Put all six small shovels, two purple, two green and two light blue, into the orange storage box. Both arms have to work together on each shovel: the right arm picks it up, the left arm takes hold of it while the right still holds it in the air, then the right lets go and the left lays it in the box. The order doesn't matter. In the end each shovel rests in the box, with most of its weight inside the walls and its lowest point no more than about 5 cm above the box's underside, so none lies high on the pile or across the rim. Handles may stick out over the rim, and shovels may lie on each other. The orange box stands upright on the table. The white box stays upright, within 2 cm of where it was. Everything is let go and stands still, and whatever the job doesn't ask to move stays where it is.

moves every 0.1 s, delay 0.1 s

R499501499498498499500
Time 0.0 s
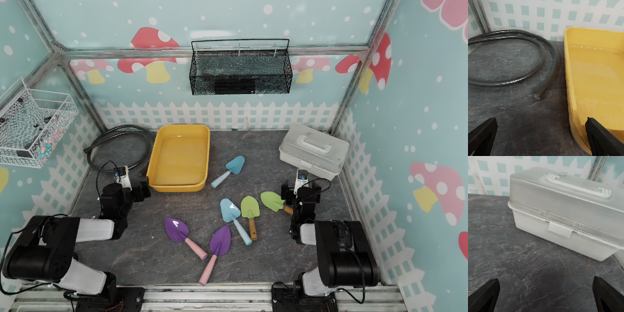C552 R564702372519532593598486485093 L403704375492537592599495511093

R499501497496497499500
R497501493491492498500
R496499490488488496500
R494499488485485495500
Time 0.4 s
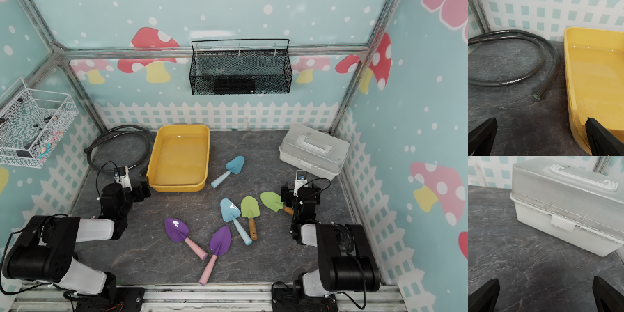C552 R564703370515538591598484490093 L403704375492537592599495511093

R491504487481482495500
R489509484478480495463
R489512481476479495463
R488513478476479495481
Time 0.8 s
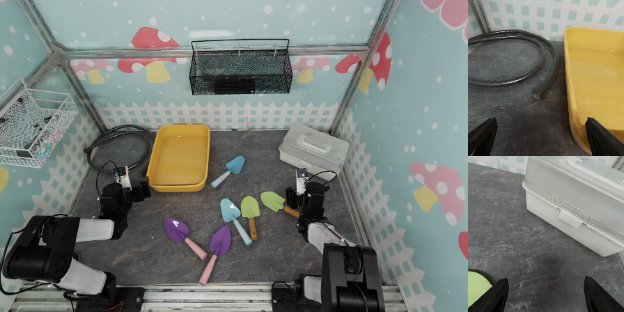C552 R563702367504553585598479508057 L403704375492537592599495511093

R487512477476478495500
R487511476476478495500
R488509476476478495500
R488508475477478495500
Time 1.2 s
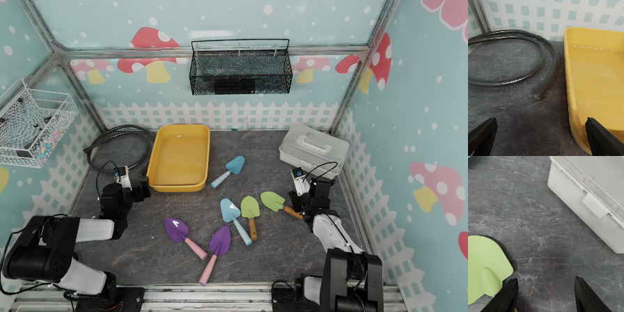C552 R561703362493570571593478530057 L403704375492537592599495511093

R488511473476479496500
R489513471475479496500
R490512471475479496500
R490509472476480497500
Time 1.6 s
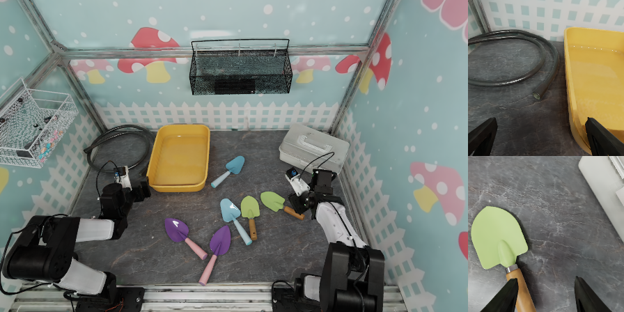C552 R559705357486584552584482551057 L403704375492537592599495511093

R491507473478482497500
R491506475482485499500
R492505477484486499500
R493504479485487499500
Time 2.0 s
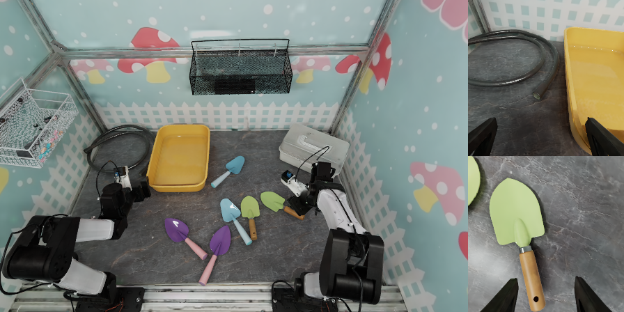C552 R558707352483592535576489565057 L403704375492537592599495511093

R493502482485487499500
R494501484488490499500
R494501484489491499500
R494501484489491499500
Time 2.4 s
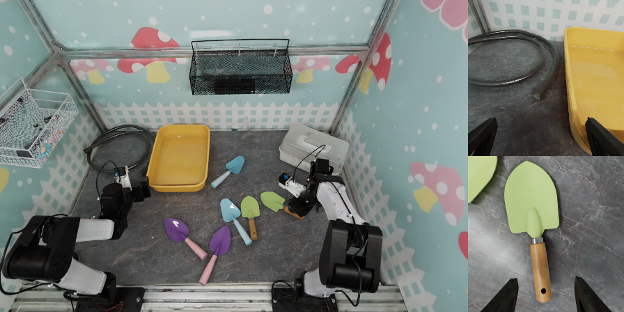C552 R558707349482595524569495572057 L403704375492537592599495511093

R495501488491493499500
R496500491494495500500
R497499492496496500500
R497499493496497500500
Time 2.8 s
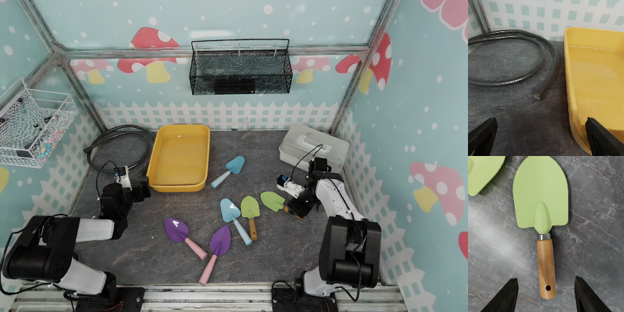C552 R557708348482597519566498575057 L403704375492537592599495511093

R497499494497498500500
R497499494497498501500
R497499496497498501500
R498499497
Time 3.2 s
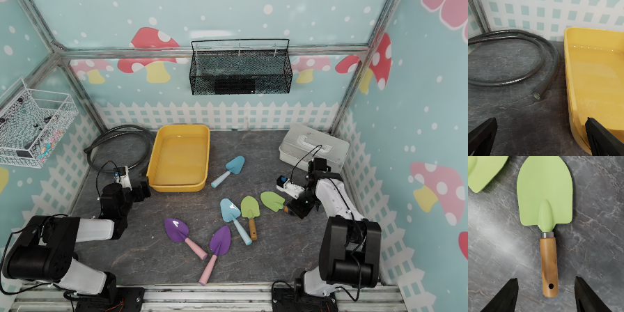C552 R557708347482597517565499576057 L403704375492537592599495511093

R498499499
R498500498
R498500499
hold
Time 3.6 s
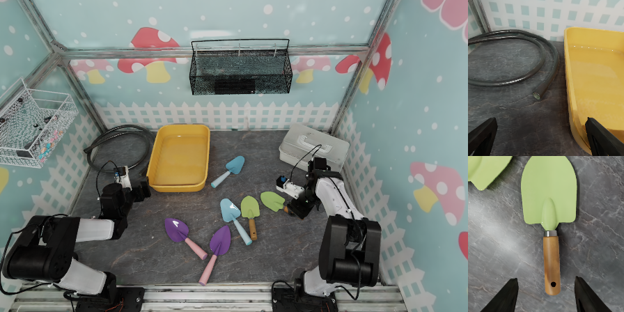C552 R557707346482597515565500576057 L403704375492537592599495511093

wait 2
R498505503 L501499500
R497509506501499501500 L502498499500501499500
R496518510501498501500 L506495498499502497500
R495525513502497500500 L509491497499504495500
R494531513502497500500 L514485495499506491500
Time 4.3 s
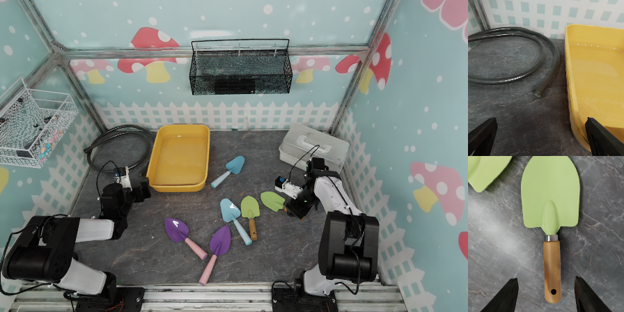C552 R556711348481597514563501577057 L404704374492540591599494511093

R493534510502498500500 L520480494499508489500
R495530508502499500483 L524480493498509487465
R496525507503500500483 L526480493498510486465
R498515506503501500491 L527482493497511486482
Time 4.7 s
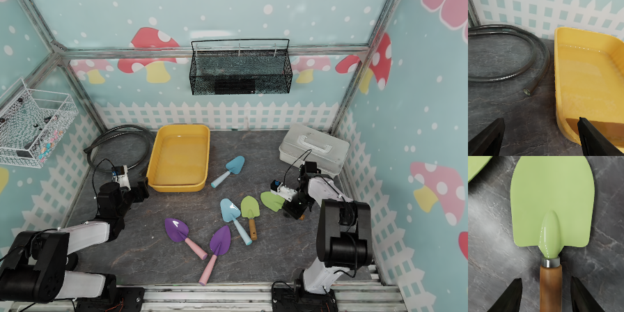C552 R554720350480597513561502579041 L408699372502540591599484504059

R499509504 L527483492496511485500
R500505502 L528483491496511485500
R500505499 L528482491496511486500
R500504498500502501460 L527483491496511486500
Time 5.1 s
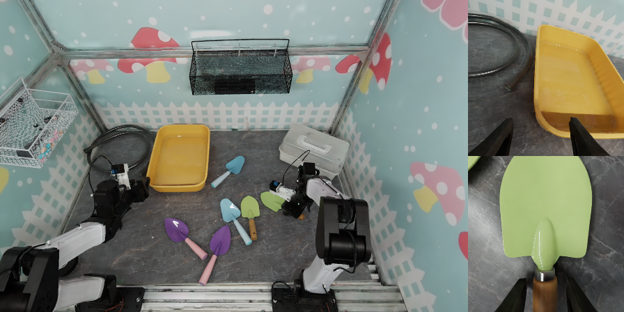C552 R554721352481597515560499580041 L415695369516543589596471497059

R500504497499502501460 L526482491497511486500
R500503497499502501479 L526482491497510486500
R500502496499501500479 L526481491498510487500
R501497496499501500479 L526480492498510487500
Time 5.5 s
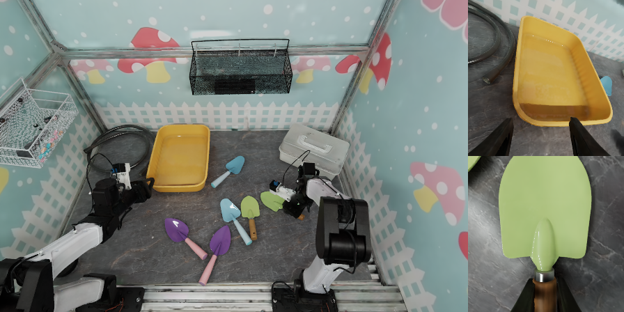C552 R553721352480597516561499579022 L421693366528544585591459491059

R501492496 L525480492499510487500
R498479496498501502490 L524479492499510487500
R496466498499502503490 L525479492499510487500
R485455500498504509490 L525478492499510486500
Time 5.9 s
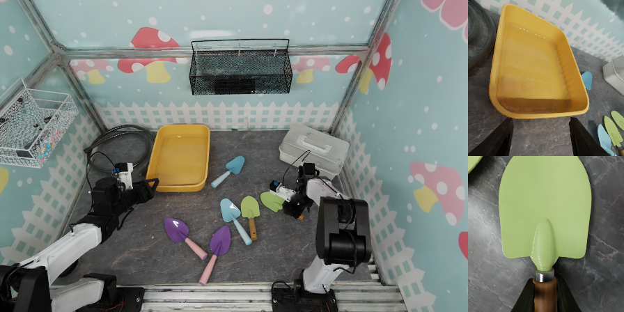C552 R553720350479597512562503579022 L427690364539544581585449487059

R476449505499506515490 L526477491499511486500
R466451504498508521490 L525477491499511486500
R460455501495509524490 L525477491500510486500
R469465499496507519490 L519479493501508490500
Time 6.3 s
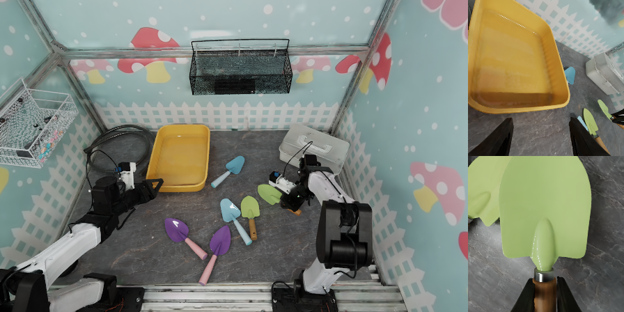C552 R546709352466593512566514574022 L433687361550541576577438483059

R468464501497507520490 L519479493501508490500
R465462502497508521490 L520478493501509489500
R459457504497509525490 L524477492501510487500
R456453506497510527490 L525475491501510486500
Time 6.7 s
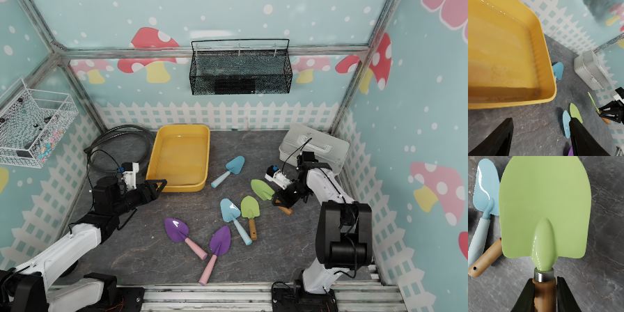C552 R536703352451586510567531567022 L438686359558539571570431481059

R456453507497511528490 L525474491502510486500
R456452507497511528490 L525474491502510485500
R457452508498511528490 L525475491502511485500
R459454509499511527490 L525477490501511485500
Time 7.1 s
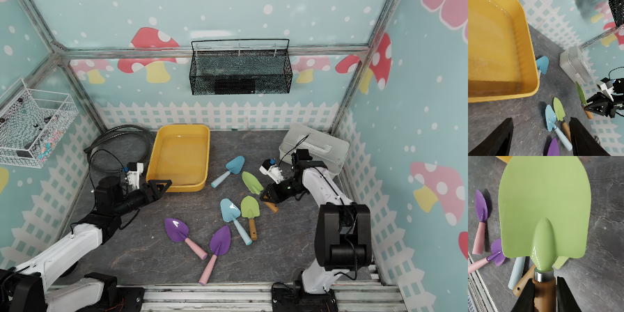C552 R524695353433573511565551556022 L444682357568532566559422478059

R461457508499510527490 L524481490500511485500
R462460508499510526490 L524484489499511486500
R462461509499509526490 L524486488499511486500
R462460511500509527490 L524487487499511486500
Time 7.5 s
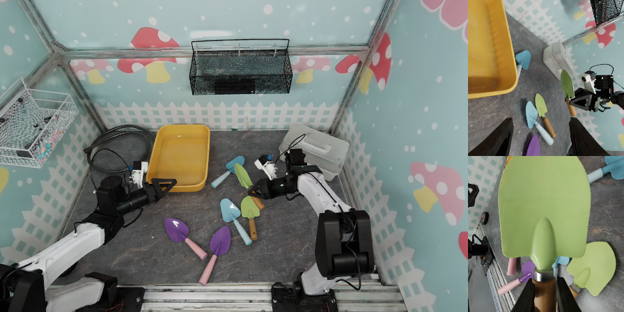C552 R513689353420558515558569544022 L451679354577525559546415475059

R463458513502509527490 L524487487499511485500
R463456514503510527490 L523487488499511485500
R463454515504510527490 L523486488500510485500
R463451516505510528490 L523484487501510485500
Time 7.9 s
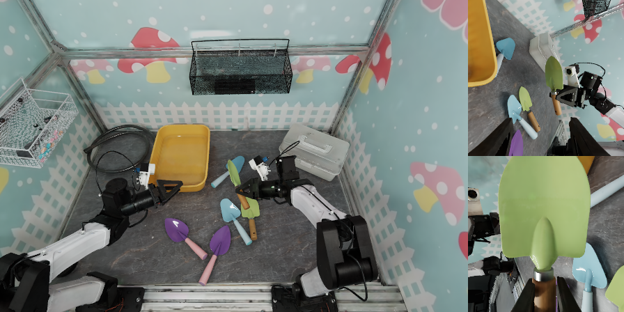C552 R502686353411541520546583532022 L457678352584517551532408476059

R463449517506511528490 L523484487501510485500
R464447518506512528490 L522483487501510485500
R466448520506513528490 L520484488501510485500
R471453520506514526490 L518484488501509487500
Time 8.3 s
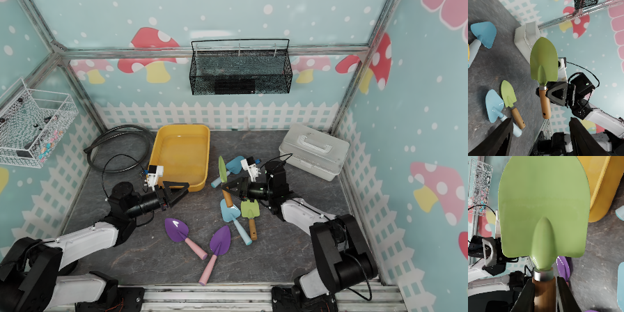C552 R490680354406522526528593524022 L464677349590507543518404478059

R479457519507513523490 L514485489502508489500
R484457517508512521490 L510485490503506491500
R487459516509511519490 L508488491503505493500
R489463513509510517490 L506491492502505494500
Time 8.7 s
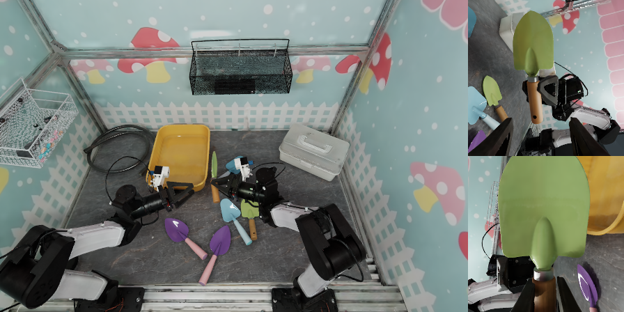C552 R482677356406508533515597519022 L468675347592500539509403478059

R492466511508509514490 L505493492502504495500
R494468510508509513490 L505495493502504496500
R497470509509508511490 L504495493502503497500
R496473508509507511490 L504495494502503497500
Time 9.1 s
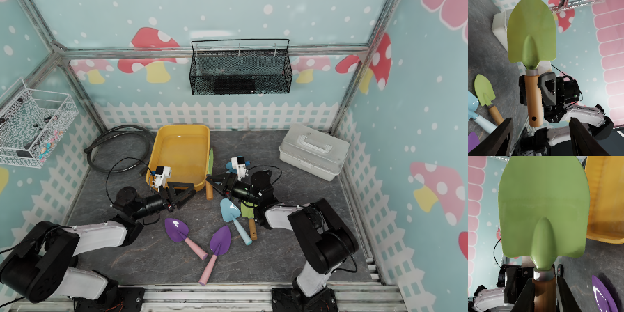C552 R479674357407500537507598517022 L469674347593497537505403478059

R496474508508507511490 L504496494502503497500
R496474507507507511490 L504497494502503498500
R498474507508506509490 L503498494502503498500
R501474507509506508490 L502497495502502499500
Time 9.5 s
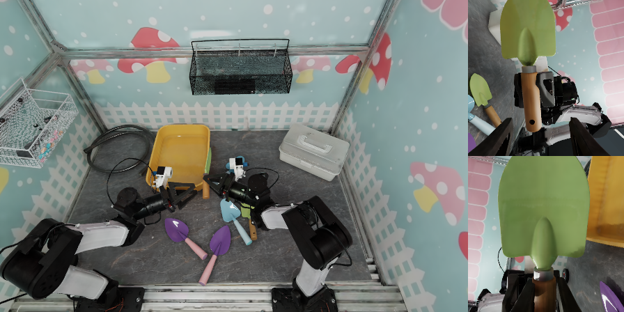C552 R477674358408496539503599516022 L470673346593495536503403478059

R503475507509505507490 L501498495
R503476506509505506490 L501498495
R502477505509504505490 L501498495
R502478505509504505490 L501498495
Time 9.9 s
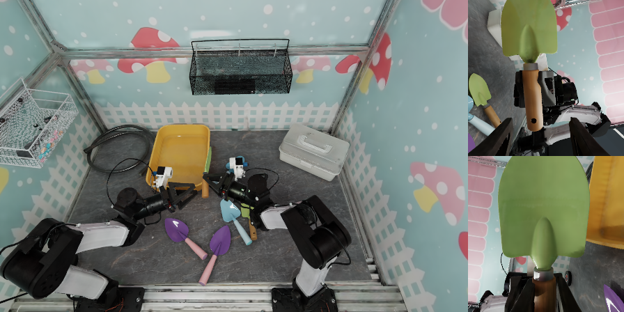C552 R477673358409495541502599517022 L470674346593495536503403478059

R502479504508503504490 L501497497
R501482503507503504490 L500497498
R500486502505502502490 L500497499
R500489501504501502490 L500498499
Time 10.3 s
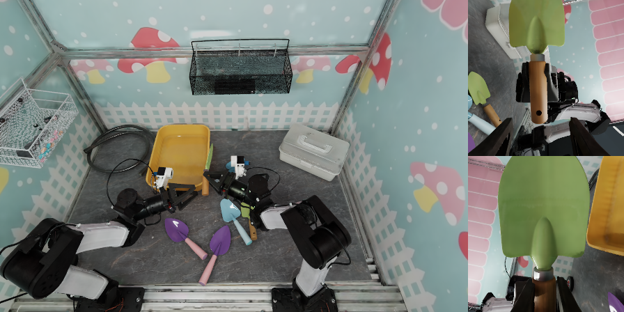C552 R477670359410490543499598521022 L470674345594494534502403477059

R500492501503500501490
R500494500
R500497500
hold
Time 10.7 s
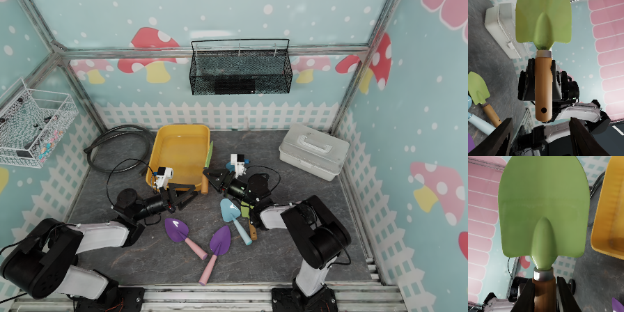C552 R477668360411488543498597523022 L470673345594494534502403477059

hold
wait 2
L505500503
L510499505
L520498510
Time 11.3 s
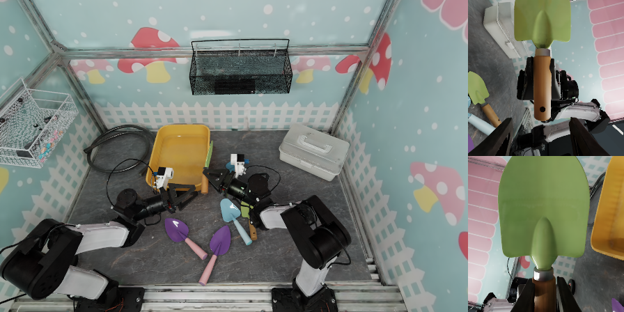C552 R477668360411488543498597524022 L472673344594494533502403477059

L527498516501499501500
L526499520501497502485
L522502519500496502485
L512504516499496502492
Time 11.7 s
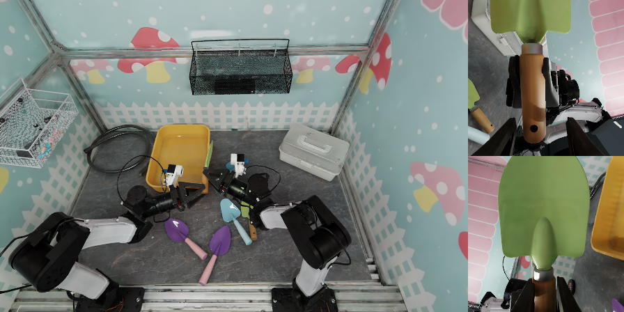C552 R477668360411488543498597524022 L480671345595492530501404474044

L506506514498496502500
L501506512498496502500
L501505511498497501500
L501505510498497501460
